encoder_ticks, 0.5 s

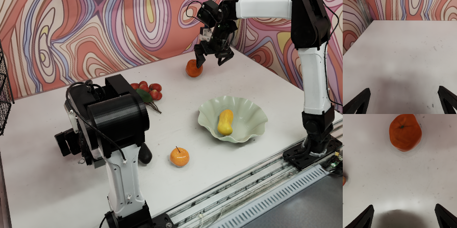R joints 14 113 99 -58 3 24, 439 -203 125, 30 3 -95, -17 -98 -9, 89. L joints -1 88 19 44 -11 -3, 375 330 70, 89 18 -42, 19 -98 -3, 95. Camera -301 385 659, 66 -38 -64, -50 -87 1
2213,3333,3171,1392,2079,2321,89,2036,3053,2269,2550,1922,2009,95

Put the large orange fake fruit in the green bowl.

2162,3455,3341,1411,2049,2134,90,2036,3053,2269,2550,1922,2009,95
